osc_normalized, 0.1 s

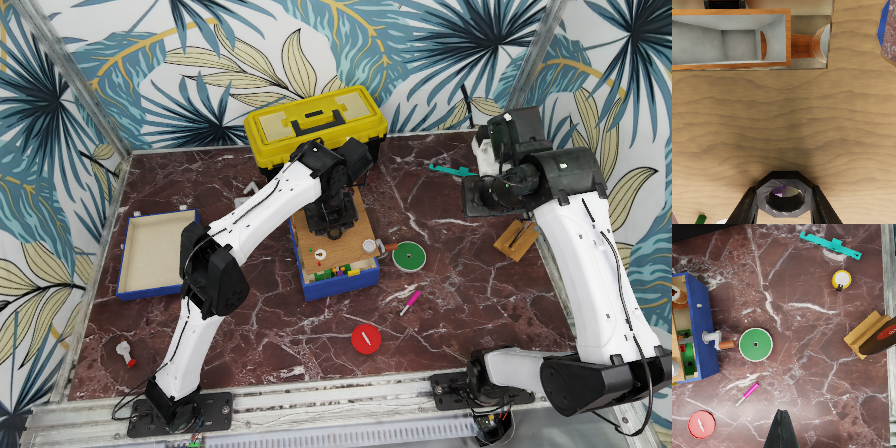R 267 -284 303, 48 1 -88, -1 -100 -1, 0. L 325 -28 151, 10 -7 -99, 16 -98 9, 36. Camera -139 -7 882, 55 -3 -84, -8 -100 -1

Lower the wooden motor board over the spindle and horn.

[0.000, 0.000, 0.000, 0.000, 0.000, 0.000, 1.00, 0.001, 0.005, -0.022, 0.000, 0.000, 0.000, 1.00]
